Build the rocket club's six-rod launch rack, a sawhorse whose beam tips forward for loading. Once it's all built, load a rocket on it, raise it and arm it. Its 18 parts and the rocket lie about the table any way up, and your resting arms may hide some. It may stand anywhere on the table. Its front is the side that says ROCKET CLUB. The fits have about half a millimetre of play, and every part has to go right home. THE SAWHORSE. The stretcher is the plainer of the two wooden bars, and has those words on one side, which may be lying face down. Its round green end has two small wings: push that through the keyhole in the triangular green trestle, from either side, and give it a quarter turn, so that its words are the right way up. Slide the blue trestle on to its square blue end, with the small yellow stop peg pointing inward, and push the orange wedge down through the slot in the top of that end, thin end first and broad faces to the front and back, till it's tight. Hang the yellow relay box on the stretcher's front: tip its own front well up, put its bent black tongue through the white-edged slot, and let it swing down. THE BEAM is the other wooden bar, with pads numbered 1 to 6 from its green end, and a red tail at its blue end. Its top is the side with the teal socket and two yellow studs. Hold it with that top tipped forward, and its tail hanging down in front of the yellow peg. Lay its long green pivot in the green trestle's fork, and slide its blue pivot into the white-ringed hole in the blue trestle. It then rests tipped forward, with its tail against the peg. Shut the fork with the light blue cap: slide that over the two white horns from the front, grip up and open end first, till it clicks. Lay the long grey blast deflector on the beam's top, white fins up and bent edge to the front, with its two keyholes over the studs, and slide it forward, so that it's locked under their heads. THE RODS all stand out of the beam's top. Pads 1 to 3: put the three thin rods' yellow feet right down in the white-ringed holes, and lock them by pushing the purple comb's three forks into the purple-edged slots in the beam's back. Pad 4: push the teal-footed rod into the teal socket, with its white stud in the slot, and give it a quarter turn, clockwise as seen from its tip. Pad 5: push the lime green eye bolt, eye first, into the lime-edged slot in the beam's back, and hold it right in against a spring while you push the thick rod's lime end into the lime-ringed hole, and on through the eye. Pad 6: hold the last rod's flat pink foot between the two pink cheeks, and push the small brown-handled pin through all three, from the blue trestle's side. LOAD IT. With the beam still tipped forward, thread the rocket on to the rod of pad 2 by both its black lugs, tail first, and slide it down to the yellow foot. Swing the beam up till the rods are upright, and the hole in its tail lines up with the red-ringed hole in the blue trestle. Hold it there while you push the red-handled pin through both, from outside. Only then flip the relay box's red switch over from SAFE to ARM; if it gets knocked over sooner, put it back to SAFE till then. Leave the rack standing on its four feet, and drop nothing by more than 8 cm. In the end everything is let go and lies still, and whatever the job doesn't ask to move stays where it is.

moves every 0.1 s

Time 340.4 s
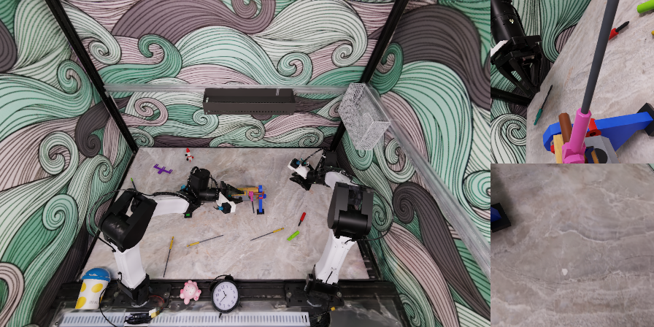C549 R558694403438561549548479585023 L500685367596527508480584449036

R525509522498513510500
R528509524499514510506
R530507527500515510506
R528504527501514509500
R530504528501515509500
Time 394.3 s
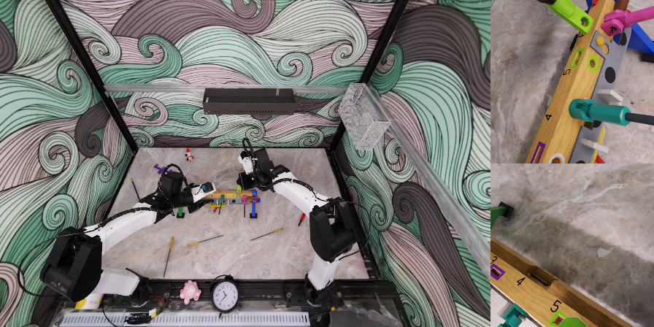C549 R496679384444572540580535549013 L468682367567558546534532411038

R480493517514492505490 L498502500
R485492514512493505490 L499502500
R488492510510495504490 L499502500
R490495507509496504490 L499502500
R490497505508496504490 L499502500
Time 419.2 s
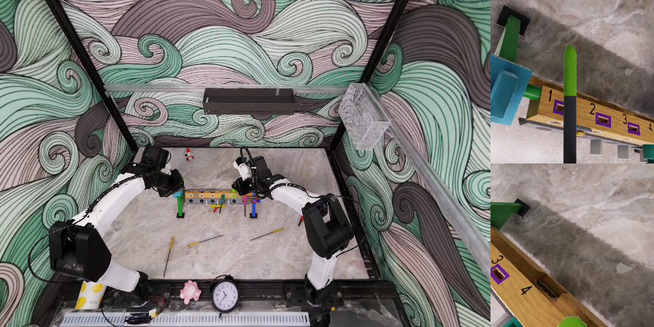C549 R491685384435565539571536560013 L441676373531587538582455536006

L545488487500502488495
L546490488499502488495
L547489490499502487495
L533487496501501490495
L533490496500501490495
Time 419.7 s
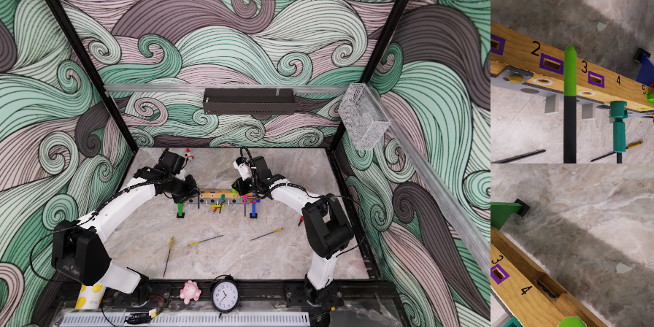C549 R491685384435565539571536560013 L457677367542585531578449535006

L536492495499501490495
L545495491498503489495
L536495494498502491495
L535495495497502491495
L538495495497502491495
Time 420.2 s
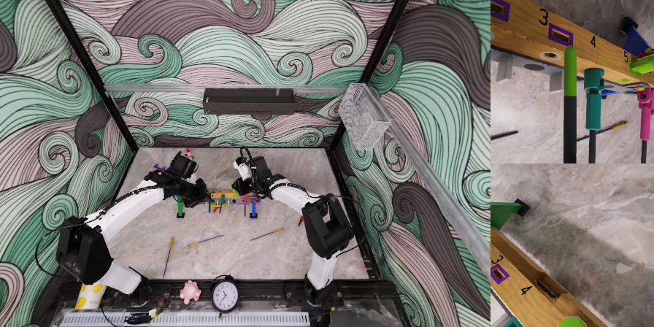C549 R491685384435565539571536560013 L469678362549584524576445536006

L545496492496503491495
L537493495498503492495
L535490498498502492495
L532487500498501492495
L535487500498502491495
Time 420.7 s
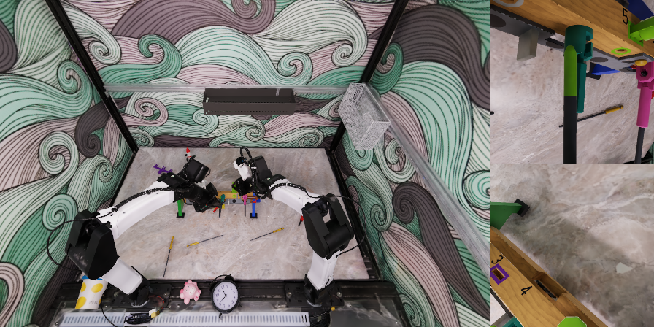C549 R491685384435565539572536560013 L478681358552584517574446540006

L538488499499504491495
L541489497499506490495
L542489495500508489495
L541490495501509488495
L540490495501510488495
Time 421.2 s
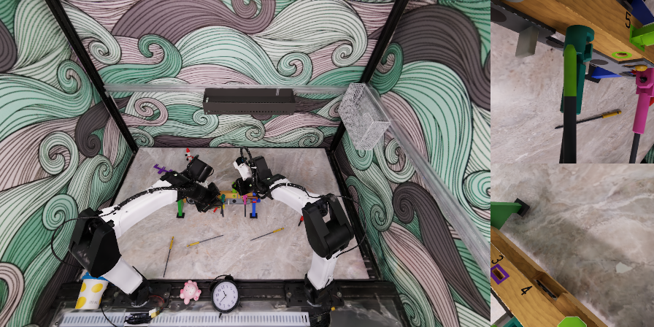C549 R491685384435565539571536560013 L479681358549585517573449544006

L540489495501510488495
L540492496501510488495
L540495497501511488495
L540497499501511487495
L540500500501511487495
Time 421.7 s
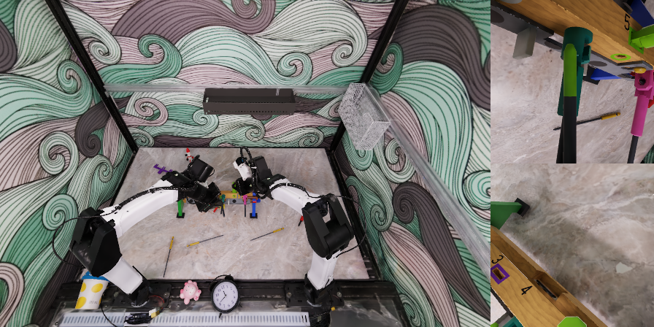C549 R491685384434565539571536560013 L480682359550585518573448544006

L539501500501511487495
L534500496500510489495
L520496495500507493495
L512489502503503495495
L509489504503503495495
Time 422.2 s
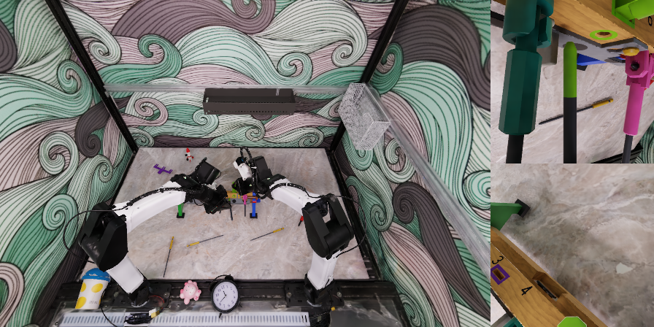C549 R491685384434565539571537560013 L488685357557581512572444540006

L508489504503502496495
L508490504503502496495
L507491504503502497495
L506491504503501498495
L505492503502501498495
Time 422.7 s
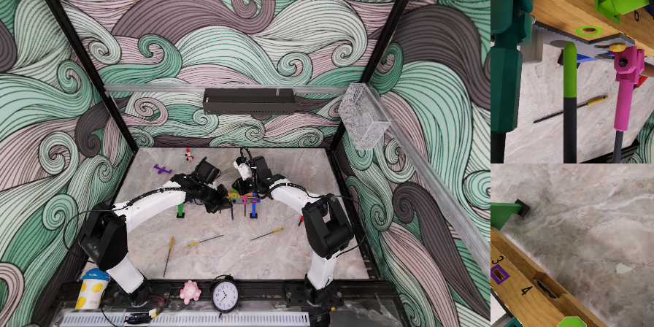C549 R491685384434565539571537560013 L489683358559580512571441538006

L503494503
L502497501
hold
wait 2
L501502501499501500495
L502504502498502499495
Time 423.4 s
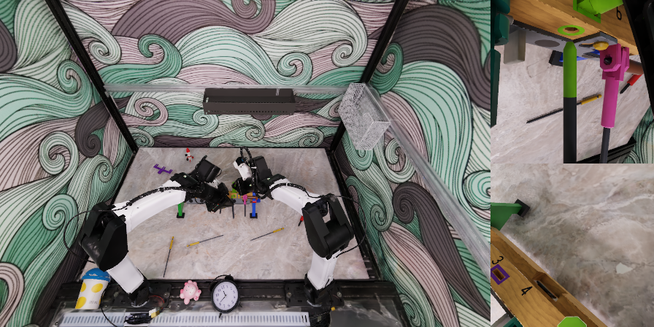C549 R491685384434565539571537560013 L490682359560579512571440537006

L503506503497503498495
L502508503496504498495
L501505502497503498495
L499502502
L497500502
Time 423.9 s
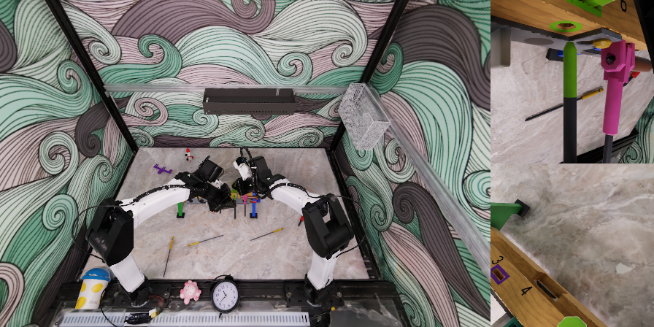C549 R491685384435565539571536560013 L492684358562578507571440536006

L496499502
L496500503
L497500502
L498500501
hold
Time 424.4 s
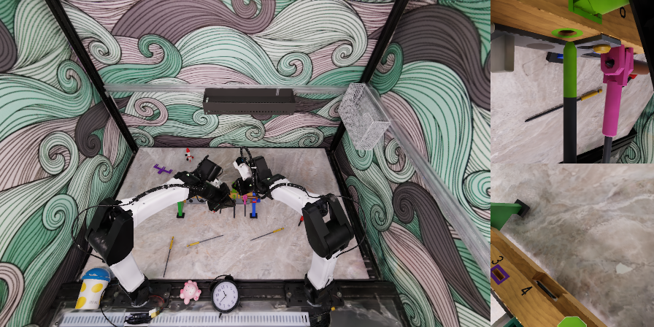C549 R491685384435565539571536560013 L492684359563578507571439536006

hold
L498499497501500501495
L498498495
L498498495
L498498495
L497499498
L496500500502499501495
L496501501
L497502502
L497501502
L497501502
L497501502
L497501502
L497501502
L497501501
L498501500
hold
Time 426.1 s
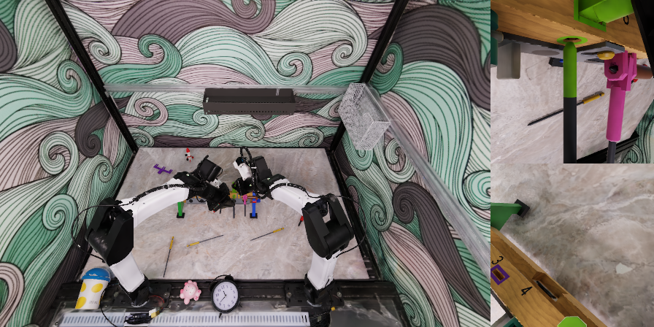C549 R491685384435565539572536560013 L491685360562578508571440536006

hold
L500497500
L500498500
hold
hold
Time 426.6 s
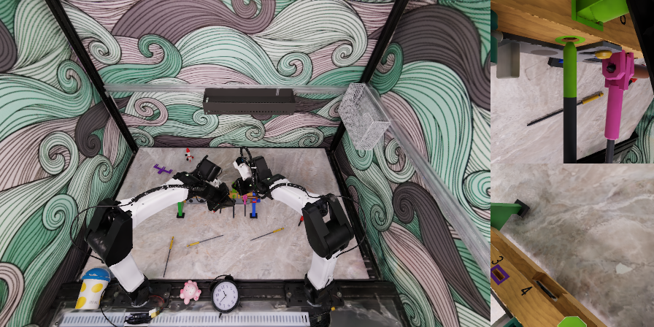C549 R491685384435565539572536560013 L491684360562578509571439535006

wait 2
L500501500
L500501501499500499495
L500501502
L501501502
L502501501
L502501500
L502502501
L502503502
L502503504
L502504505
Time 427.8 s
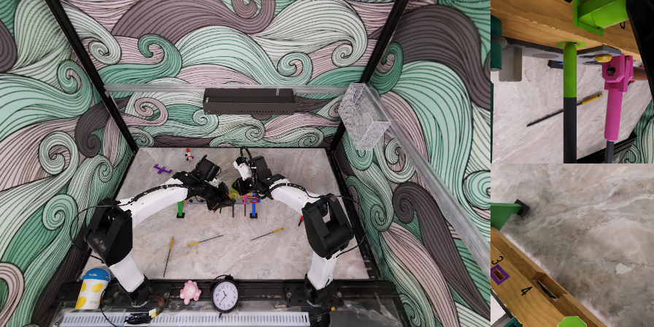C549 R491685384435565539572536560013 L490684360563577509571439536006

L502504504
L503504504
L503505504
L503505504
L503505504
L502504504
L502503504
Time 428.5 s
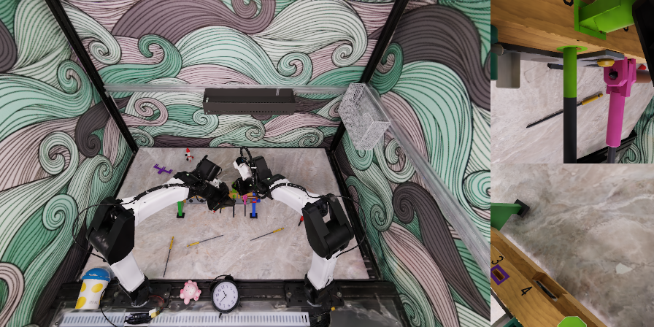C549 R491685384435565539572536560013 L491685361563577508570439535006

L500500503
hold
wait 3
R500502497
R499505495501500499490
R499505495
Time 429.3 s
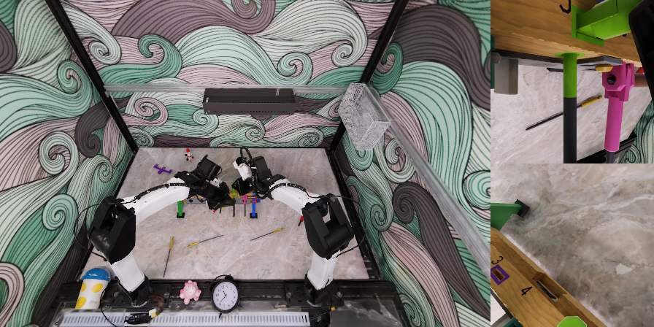C549 R491685384434565539571536560013 L491686361563577508571439536006

R500507494500500499490
R502510494498500498490
R502510494
R502513493497500498490
R503515491496500497490
R503515491496500497490
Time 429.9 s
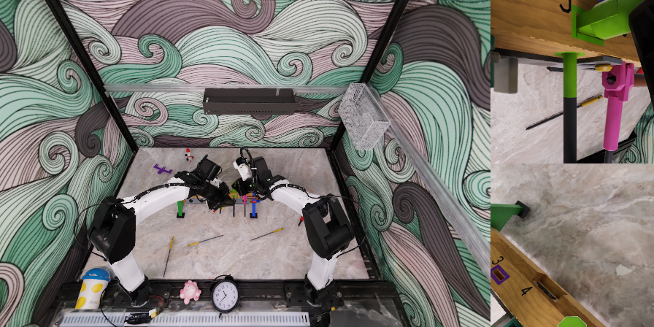C549 R491685384434564540571536560013 L491686361563577508571439536006

R503515491496500497490
R503515491496500497490
R503515491496500497490
R503515491496500497490
R503515491496500497490
R503515491496500497490
R503515491496500497490
R503515491496500497490
R503515491496500497490
R503515491496500497490
R503515491496500497490
R503515491496500497490
R503515491495500497490
R503515491495500497490
R503512494496500497490
R504509496497501497490
R504506498498501498490
R503503499
R502501500500500498490
R501498501
R501498501
R501498501
R501498501
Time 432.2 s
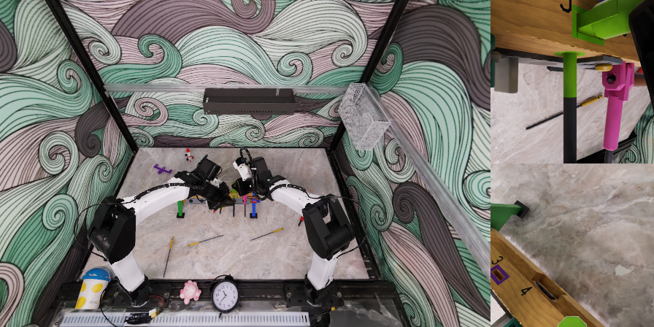C549 R491685384435564540572535560013 L491685361563577508571439536006

R501498501
R500500499
R498503496
R499505495
R499507494
R500509493499500499490
R500512492498500499490
R501514491497500499490
R502516490496500498490
R502516490496500498490
R502516490496500498490
R502516490496500498490
R502516490496500498490
R502516490496500498490
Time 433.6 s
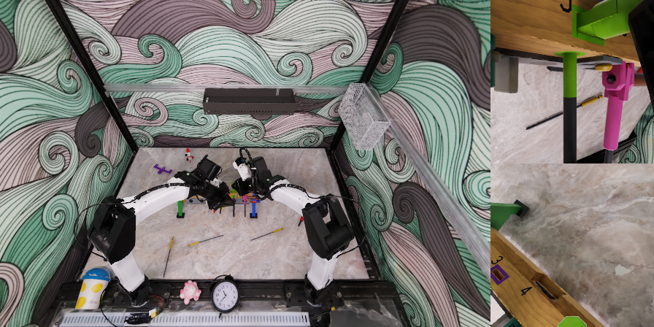C549 R491685384435564540572535561013 L491685361563577508571439536006

R502516490496500498490
R502515491496500498490
R502516491496500498490
R502516491496500498490
R502516491495500498490
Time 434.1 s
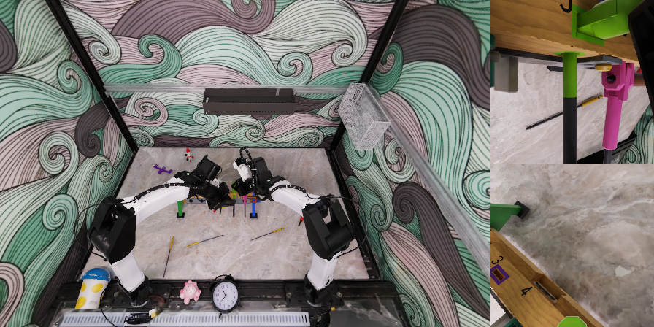C549 R491685384435564541571534561013 L491686361563577508571439536006

R502516491495500498490
R502515491495500498490
R502516491495500498490
R502515491495500498490
R503515491495500498490
R503515491495500498490
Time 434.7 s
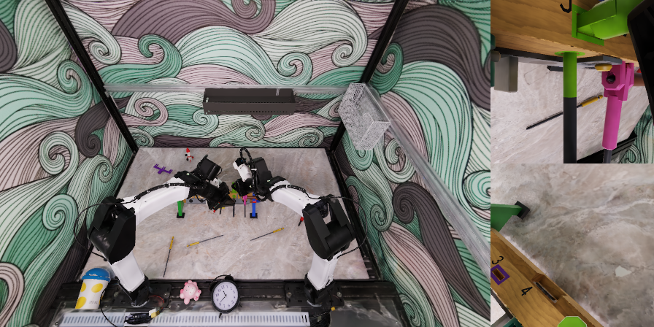C549 R491685383434563541571534561013 L491686361563577508571439536006

R503512494495501498490
R504509497495501498490
R504507499495501498490
R503504500495501499490
R502501501494501499490
R501499502495501500490
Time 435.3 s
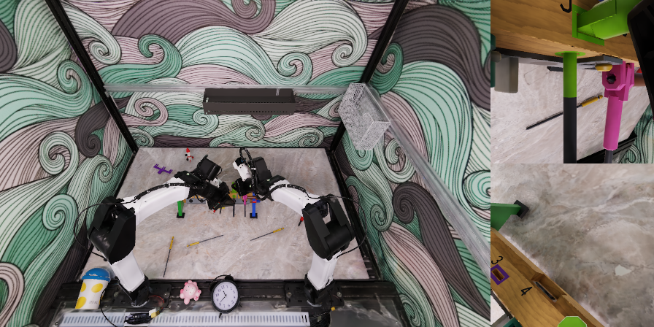C549 R491685384435564540572534561013 L491685361563577508571439536006

R501499502496501500490
R501498502497500501490
R502498501497500501490
R501498501497500501490
R500501499
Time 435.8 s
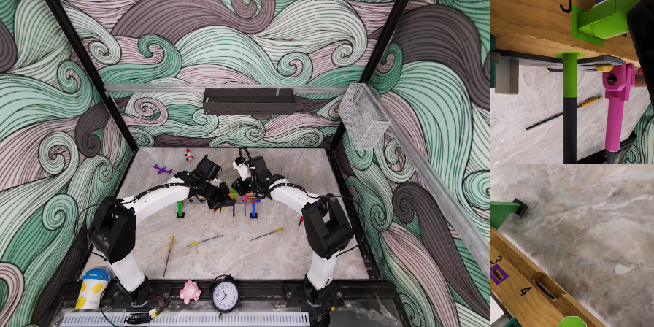C549 R491685384436566539572535560013 L491685361563577508571439536006

R499503497
R500505495
R500507494
R500509493499500500490
R501511491
R501513490
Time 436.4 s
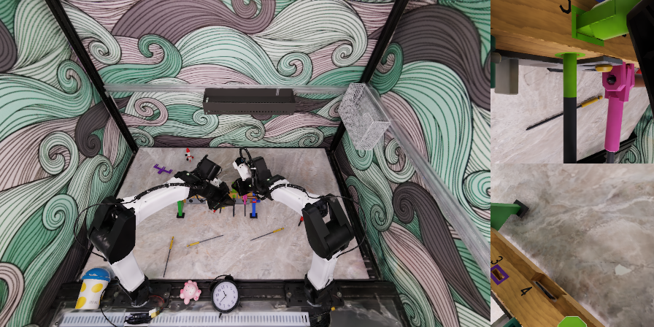C549 R491685384435564540572535560013 L491685361563577508571439536006

R501515489498499498490
R501515490497499498490
R502515490497499498490
R503515491497500498490
R502515491496500497490
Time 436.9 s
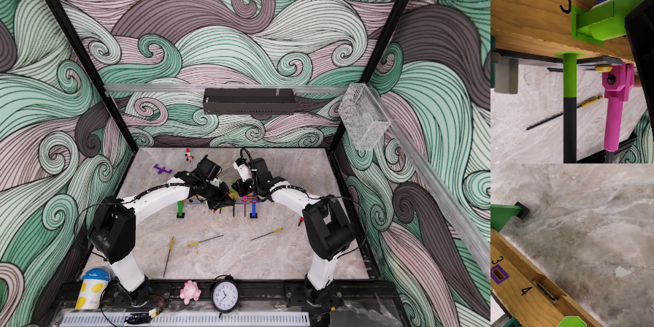C549 R491685383434563541571534561013 L491686361563577508571439536006

R502515491496500497490
R503515491496500497490
R503514491496500497490
R503515491496500497490
R503515491496500497490
R503515491496500497490
R503515491496500497490
R503515491496500497490
R503514491496500497490
R503514491496500497490
R503514491496500497490
R503515492496500497490 L500501502
R503514492496500497490 L500502504
R503514492496500497490 L500503506
R503514492496500497490 L500505508
R503513492496500497490 L500506509
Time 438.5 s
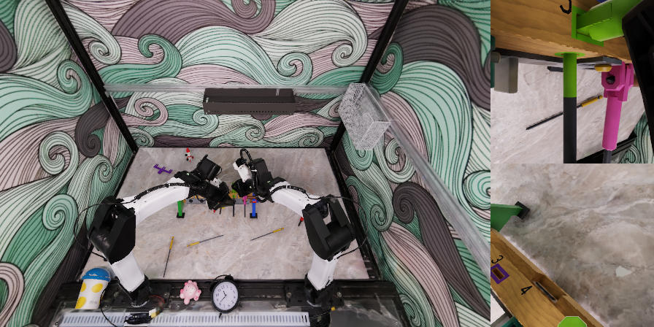C549 R491686383434563541571534561013 L491685361563577508570439536006

R503513492496500497490 L500507511
R503513492496500497490 L500508513
R503513492496500497490 L501510514
R503513492496500497490 L501509513
R503513492496500497490 L501509512
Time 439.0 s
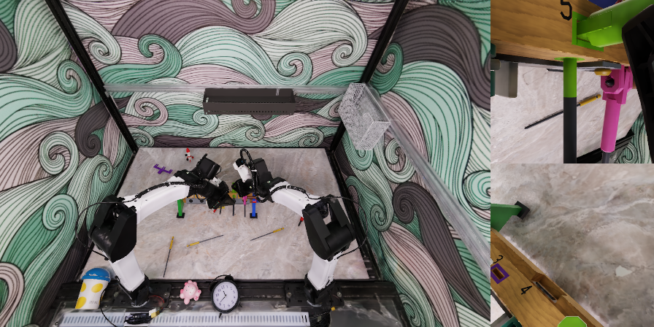C549 R491686383434563541571534561013 L491686362564577506570439537006

R503513492496500497490 L501509512
R503513492496500497490 L501509512
R503513492496500497490 L501509512
R503513492496500497490 L501509512
R503513492496500497490 L501509511503499501495
R503513492496500497490 L501509510503499501495
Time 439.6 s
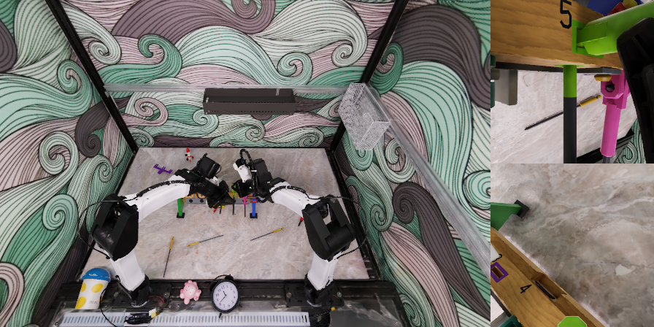C549 R491686383434563541571534561013 L491686363564577506570439537006

R503512493496500497490 L501507508503499501495
R503511493496500498490 L501505505
R503511494496500498490 L501502502
R503511494496500498490 L500502502
R503511494496500497490 L500502501
R503511494496500497490 L500502501
R503511494496500498490 L500502501
R503511494496500498490 L500502501
R503511494496500498490 L500502501
R503511494496500498490
R503511494496500497490
R503511494495500497490
R503511494495500497490
R503508496497500498490
R502506498
R502503500499500499490
R502500502500501500490
R501500501500500500528 L500501501501500500514
R501501501500500500528 L500501501501500500513
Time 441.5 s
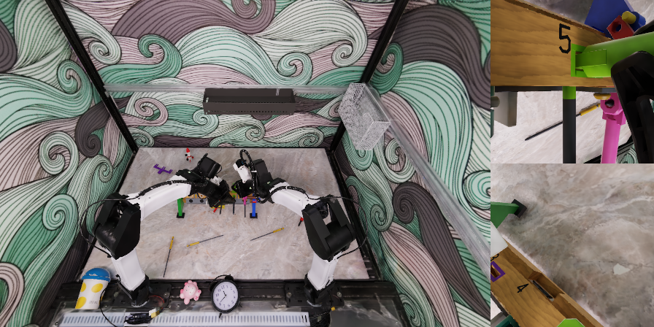C549 R492688383437565542573532560028 L491687366563577510570438535013

R499500500500500500521 L500501500500500500510
R493489500501497504500 L499502489495501500500
R491485499502496505500 L500499487494502499500
R492485500502496505500 L500499487494502499500
R499478494502496505500 L491489486494502499500
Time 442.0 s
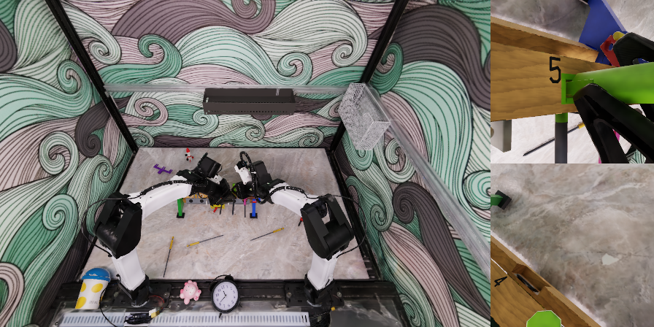C549 R493690383439567542575531558039 L491688368563577512570437534018

R507472490502497505500 L481478486495502500500
R512465487502497505500 L472467487497501501500
R516460485503498505500 L469455488501501501500
R511465488503497505500 L477457489
R504476490502497504500 L478457487503503501500
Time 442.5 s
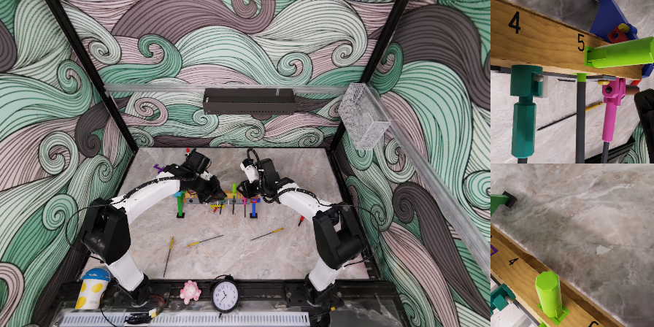C549 R499683380439566543575532558039 L482679365561578511571439536018

R498485492501496504500 L475461484502503503500
R496488494501496504500 L472461483502503504500
R495486495502497505500 L465466479504503506500
R495485497503497505500 L461474475506504509500
R495485497503497505500 L468484478505503508500
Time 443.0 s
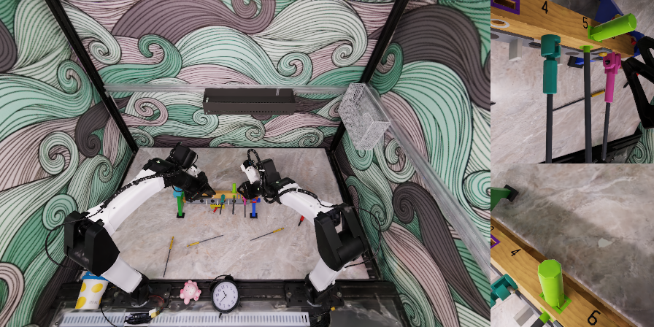C549 R499683378438567541574532558039 L471668361558580514574441531018

R495484499503498505500 L469502477505504511500
R496486500503498504500 L469519475504504513500
R497491501503499502500 L468525475504504514500
R498496502 L467524477507504514500
R499498502 L467522480509504514500
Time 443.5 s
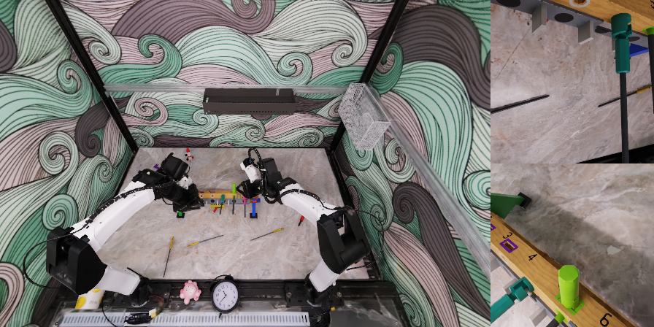C549 R498680378435564541572534561039 L460676351547587514584451525018

L467523481510505514500
L468523484510505514505
L468524485510505515505
L469524486510505515500
L469524485510506515500
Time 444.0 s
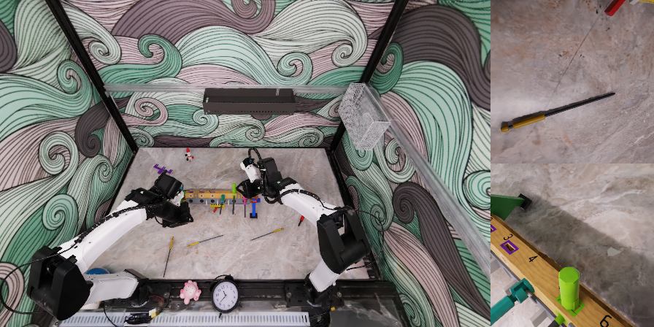C549 R498680378435564541572534561039 L449688342533593518592464516022

L469524485510507515500
L469524485510507515500
L469524486509507516500
L469525486508507516500
L471523487508506515500
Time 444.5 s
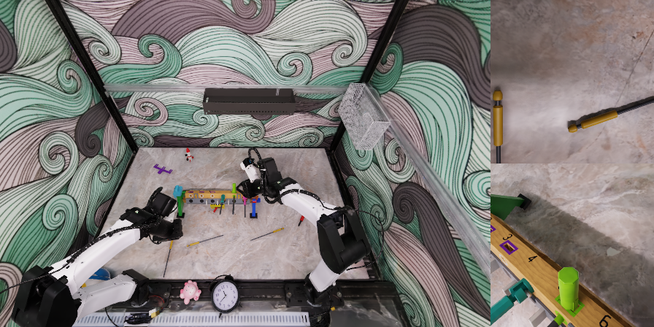C549 R498680378435564542572533561039 L438700333518596523598480506022

L478515492507505512500
L481511495506504511506
L484509497505504509506
L484511495504503509500
L485509494504503508500
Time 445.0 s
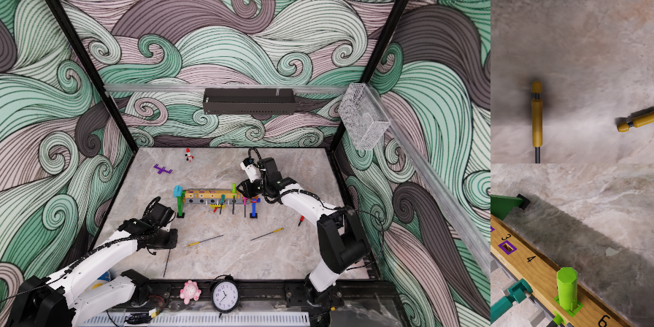C549 R499680378436564542572533561039 L431706329509596525600490501027

L487506496504503507500
L489504497504502506500
L491504498503502506500
L491504498503502506500
L491504497502502506500
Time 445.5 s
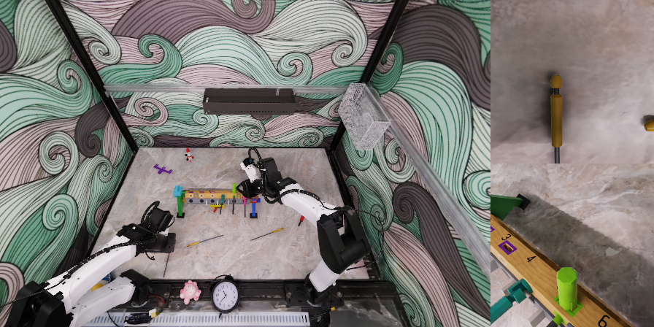C549 R499680378436564542572533561039 L428709328505596527600495498027

L492504497502502505500
L494502498502501504500
L495500500502501503500
L497498501502501503500
L497498501502501502500
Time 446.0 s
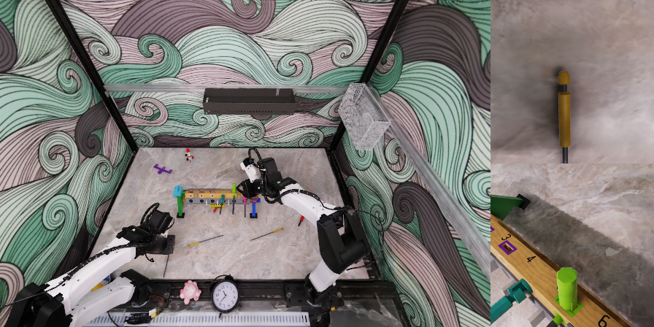C549 R499680378436564542572533561039 L427710327503596528600497497027

L497498500502500502500
L497498500
L497499499
L498500499
L498501498
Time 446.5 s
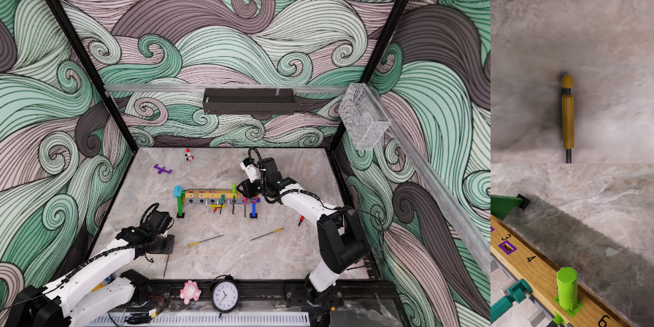C549 R499680378436564542572533561039 L427709328502595530600499497027

L499501498
L499501498
hold
hold
L499507499499499500487
L499513500499498500487
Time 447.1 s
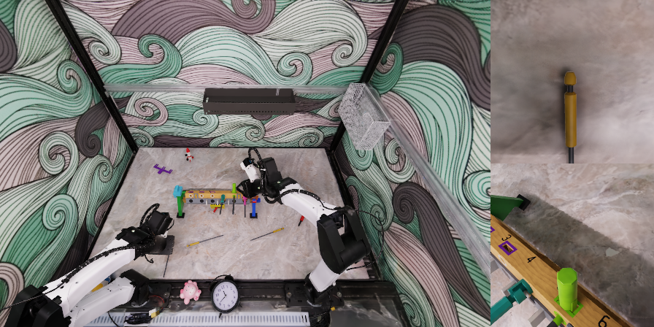C549 R499679378436564542572533561039 L426711327501596529600500497019

L499513502499498500493
L501511507
L503508510503498498500
L503508510503499498500
L503504509503499498500
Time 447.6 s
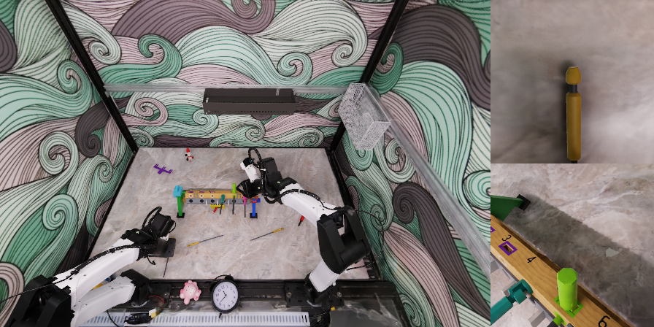C549 R499679378436564542572533561039 L426715326500596526600501497015

L503504510503499498500
L502505509503499498500
L502508508
L501507508
L502503509
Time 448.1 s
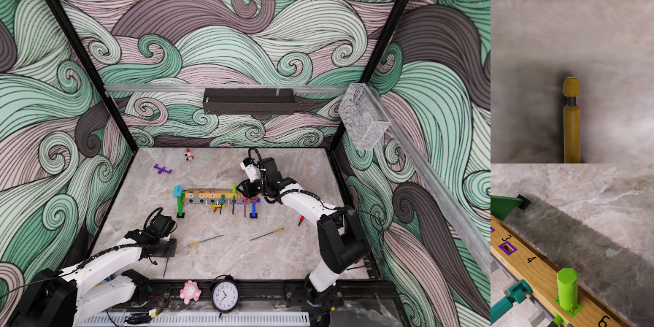C549 R499679378436564542572533561039 L426718327500596527600501497015

L502500508
L502499507
L501500505
L501500505
L501500503
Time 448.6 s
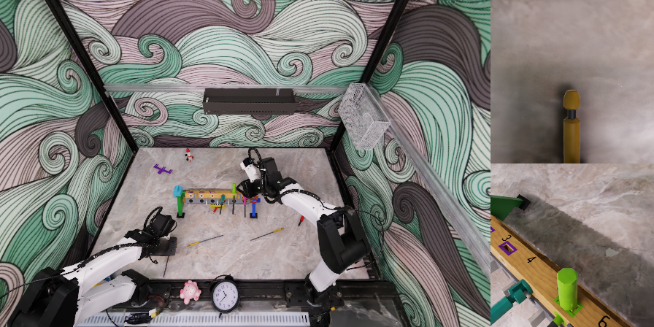C549 R499679378436564542572533561039 L426718328501596529600500498015

L501500502
hold
hold
hold
L501500499499500500485
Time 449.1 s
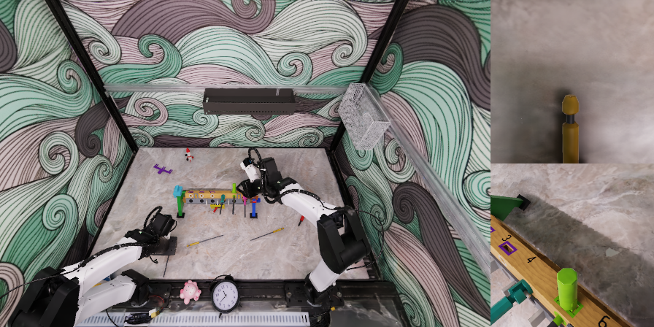C549 R499679378436564542572533561039 L426718329501596529600499498011

L501500499499500500485
L501500500500500500494
L501500500500500500494
L501500500500500500494
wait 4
L500484500
L499469499
L509452506497499497494
